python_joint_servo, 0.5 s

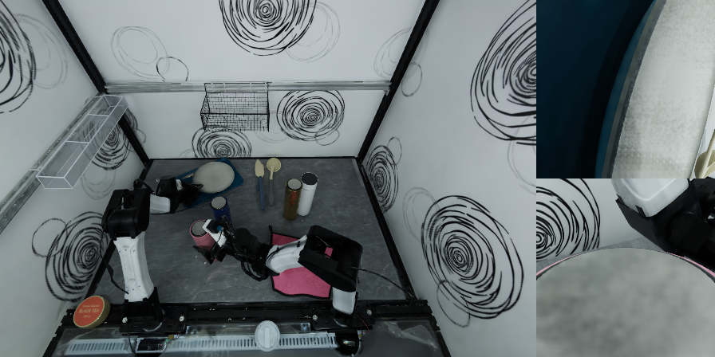R joints 61 105 45 50 -1 0, 219 146 169, 43 89 -16, 90 -44 0, 93. L joints 3 128 66 28 30 -71, 535 248 29, 74 -47 -48, 41 -26 88, 25. Camera -133 -56 881, 65 -2 -76, -2 -100 0
right.servo_j([1.067, 1.829, 0.787, 0.872, -0.009, 0.000])
right.gripper.move(0.093)
left.servo_j([0.052, 2.239, 1.153, 0.488, 0.529, -1.247])
left.gripper.move(0.025)

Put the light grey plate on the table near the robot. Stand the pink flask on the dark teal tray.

right.servo_j([1.067, 1.851, 0.802, 0.869, 0.001, 0.000])
left.servo_j([0.041, 2.251, 1.169, 0.483, 0.501, -1.253])
left.gripper.move(0.024)
